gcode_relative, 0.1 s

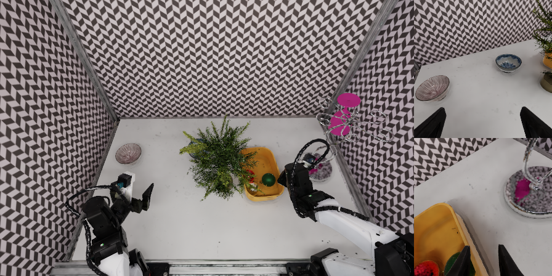R 336 -264 110, 79 -20 -58, -41 -88 -25, 31. L 252 301 200, 93 -29 -23, -32 -94 -8, 86. Camera -95 52 881, 62 2 -78, 0 -100 -2

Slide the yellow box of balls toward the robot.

T1 G91 G1 X-6.7 Y7.3 Z2.1 A3.1 B5.4 C-2.1 S29.7
T2 G91 G1 X-2.4 Y-0.8 Z2.4 A0.2 B0.1 C-0.9 S84.7
